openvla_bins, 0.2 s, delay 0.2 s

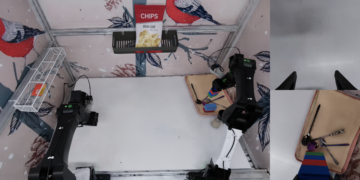R 495 -8 886, -3 44 90, 94 -29 17, 47. L -241 165 798, 4 35 94, 100 5 -6, 64. Camera 885, -2 -64 -77

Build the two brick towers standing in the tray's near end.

142 141 128 123 132 139 6 128 128 128 128 128 128 185
